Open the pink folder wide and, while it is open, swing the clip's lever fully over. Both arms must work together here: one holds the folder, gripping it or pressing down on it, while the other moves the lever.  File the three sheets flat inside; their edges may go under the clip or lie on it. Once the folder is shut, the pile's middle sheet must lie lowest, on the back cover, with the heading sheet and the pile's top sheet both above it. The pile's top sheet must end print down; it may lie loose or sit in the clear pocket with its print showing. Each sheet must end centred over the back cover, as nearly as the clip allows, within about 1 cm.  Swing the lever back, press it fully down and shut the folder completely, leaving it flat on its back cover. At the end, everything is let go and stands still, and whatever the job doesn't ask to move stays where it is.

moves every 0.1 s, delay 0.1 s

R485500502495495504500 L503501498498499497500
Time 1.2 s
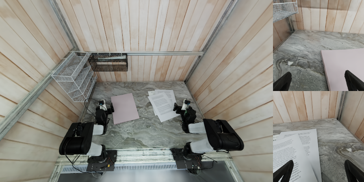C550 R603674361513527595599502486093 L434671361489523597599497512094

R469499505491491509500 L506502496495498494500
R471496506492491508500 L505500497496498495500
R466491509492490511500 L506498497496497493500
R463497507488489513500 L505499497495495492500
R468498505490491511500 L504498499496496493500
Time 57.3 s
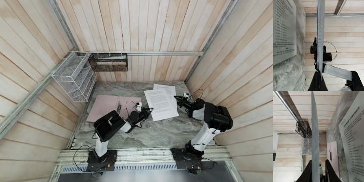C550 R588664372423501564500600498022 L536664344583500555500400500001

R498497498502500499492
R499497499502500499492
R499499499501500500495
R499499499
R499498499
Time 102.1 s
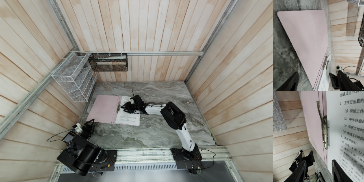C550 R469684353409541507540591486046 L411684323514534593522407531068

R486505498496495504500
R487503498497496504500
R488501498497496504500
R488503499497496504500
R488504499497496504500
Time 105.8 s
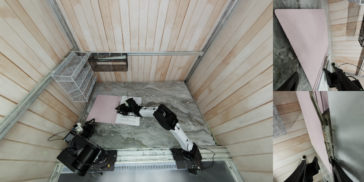C550 R456688351408538510535591476046 L412684324514534593522407531068

R502465508504502503500
R502465508504502504500
R502465508504502504500
R502465508504502504500
R502465508504502504500
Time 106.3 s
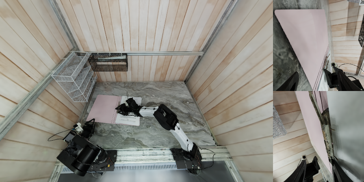C550 R456688351408539510535590475046 L412684324514534593522407531068

R501466508504502504500
R500470506505502504500
R499480504504501503500
R499492501
hold
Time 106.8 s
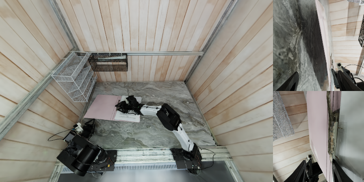C550 R457679353407536513532592477047 L412684324514534593522407531068

R499503500
R499503500
R499503500
R499503500
R499503500
R499503500
R499503500
R499503500
R499503499
R499504499
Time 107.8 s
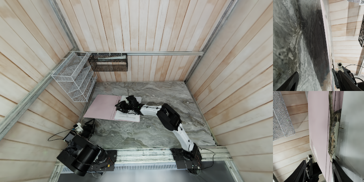C550 R457678354407535513532592478047 L412684324514534593522407531068

R499504499
R500504499 L500500509
R500504500 L500500518
R500504500 L499500525
R500504499 L495499527500497500500
R500504499 L491497528501495501500
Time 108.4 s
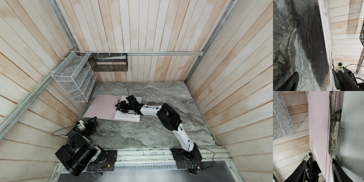C550 R457678354407535513532592479047 L414685329517535592522408531068

R500504500 L490496529501495502500
R500509500 L488495521502495502500
R500514499 L486493514502495503500
R500517498 L485490509503496504500
R501517498 L488491507503497503500
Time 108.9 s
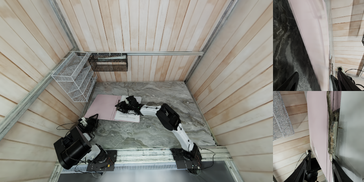C550 R457680354407535513532592478047 L415686335516536592520408533069

R502518498 L490492507503498503500
R503519498 L490492506503499503500
R503517497 L492494505502499503500
R504514496 L495497503
R505512490 L498500501
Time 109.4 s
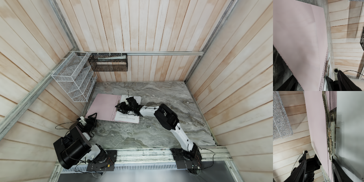C550 R456683354407533514530593480047 L412684337513535593522408531069

R505513484497499498500
R505513478497499497500
R504510474496498497500
R509503478497498497500 L502493501501501501492
R515494484498498498500 L505488502502501501492
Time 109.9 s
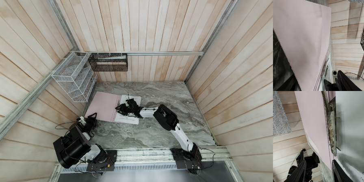C550 R456686350406533513530593481047 L412684337513535593522408531067

R519486493500498499500 L510479501502502503494
R519479497 L514472500502503503500
R518481505502497500500 L517473496502508507494
R519488509501497499500 L517479493501512510494
R517495511500496498500 L517489491499517512493
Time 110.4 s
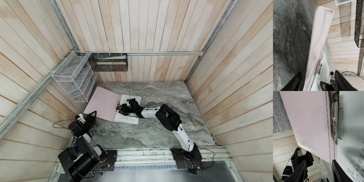C550 R459683350406532512530594484047 L414673338513530595532409524057

R513498511500495498500 L519494489499520514500
R509498511500495498500 L519495489500522515495
R507501512500494497500 L520494489502523517500
R507511511498495496500 L521493489503523517500
R508520511496495494500 L521492489504524517500
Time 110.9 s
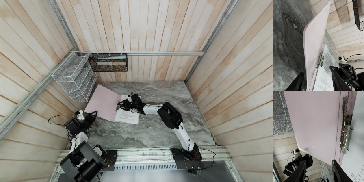C550 R462676358404526512526596492047 L417668337525533591555418515050

R510528510495495493500 L520492489504524517495
R510529510494495492500 L520493489504524516495
R510526510495495493500 L511505490503518510489
R509524511495495494500 L501515491502512503491
R508524510495494494500 L501515492501508499483
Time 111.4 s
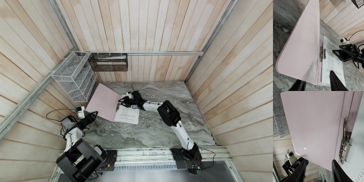C550 R463676367404526510526597497047 L419666336537538585574433498040

R508525510495494494500 L506507493501506497487
R506526510494495494500 L511496495503506498481
R505527509494495494500 L511493496503505497487
R503528508494495494500 L511494497503504496493
R502528505494495494500 L510494497502503495500
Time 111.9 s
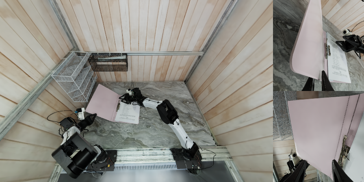C550 R463676375403525508525597502047 L417670335539539583576435496014

R503528502493496493500 L509496497501502495500
R504526498492496493500 L507497497501502496500
R504525497492497494500 L504498498501501498487
R503525498492497494500 L502499499500500499487
R503526500493497494500
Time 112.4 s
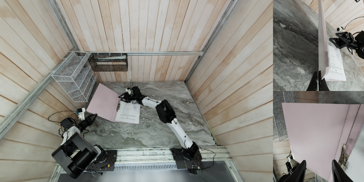C550 R461678378403525506525597505047 L420668334543536583572431492004

R503527501493497494500
R504527499492497494500 L499502500
R506526497491498494500 L499502500
R506524495491498494500 L499502500
R506523494491498494500 L499502500
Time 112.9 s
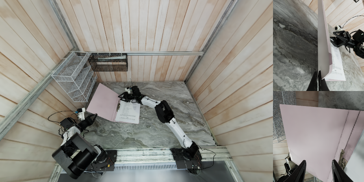C550 R460679380403525505526596506047 L420668334543536583572431492004

R506522494492498494500 L499502500
R507522494492498495500 L499502500
R507523494492498495500 L499502500
R506522494492499495500 L500502500
R505519495493499496500 L500502499
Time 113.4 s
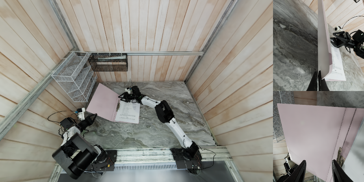C550 R460680380404527503527596504047 L419668334542536583573432493004

R503513496495500497500 L500502499
R502508496497500498500 L500502499
R501505498 L500502499
R501503498 L500502499
L500502499
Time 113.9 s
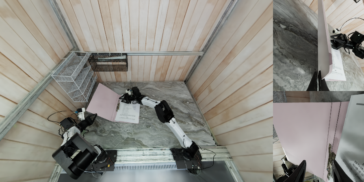C550 R462685379405530501530595500047 L419668334542536583573432493004

R499498500
R499495501
R499494501
R499494501
R499494501
R499494501
R499495501
R497496504501501501500
R496498506501503501500
R496498507502503501500
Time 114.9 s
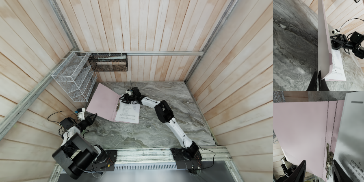C550 R462686378405531501531595498047 L419668334542536583573432493004

R495499509502504501500
R494501511502505501500
R494502510502504501500
R494505511502505500500
R494507511502505500500
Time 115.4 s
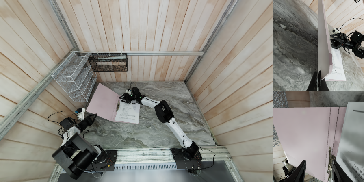C550 R461685381405530504530595498047 L419668334542536583573432493004

R495506510501505500500
R495505507501503500500
R496504505
R496502504
R496503503
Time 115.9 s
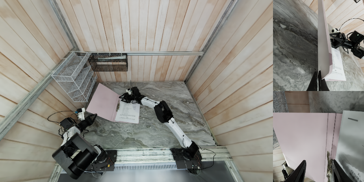C550 R461686383405530507530595497047 L419668334542536583573432493004

R496504503
R497504502
R498503500
R498501499
R498499498
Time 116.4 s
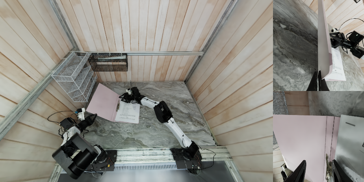C550 R460687384405530509530595497047 L419668334542536583572432493004

hold
hold
hold
hold
hold
R501501501
R501502501
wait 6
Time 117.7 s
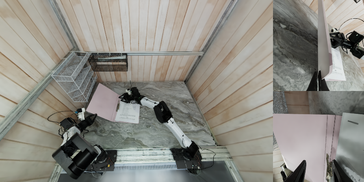C550 R460687383405530509530595498047 L419668334542536583572431493004

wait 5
R500500500
hold
hold
hold
hold
R496501500500503500500
R492501501500506500500
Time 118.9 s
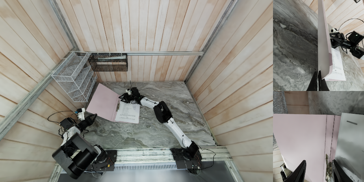C550 R460687383405530509530595498047 L419668334542536583572431493004

R489501503500509500500
R486502502499511500500
R485503501499512500500
R486502503499512500500
R491502504499509500500
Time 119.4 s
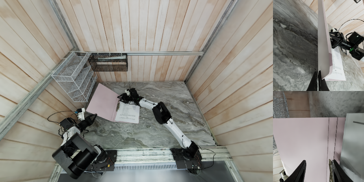C550 R456687384406530518529595495047 L419668334542536583572431493004

R493501502500506500500
R493492497500503500500
R494484496
R494477496
R494471495
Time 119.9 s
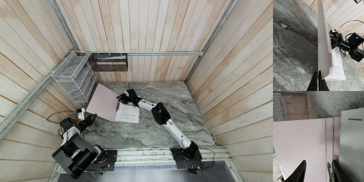C550 R454689384407531522530595493047 L419668334542536583572431494004

R495471496
R495470497
R497468499502502502500
R497468500502502502500
R497468500502502503500
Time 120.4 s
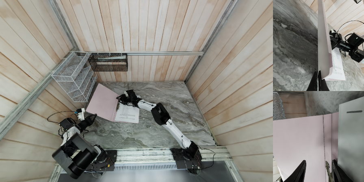C550 R453690383408532522531595491047 L419668334542536583572431494004

R497468499502501503500
R496464494502500503500
R494464488502500502500
R495474481501499501500
R497489476
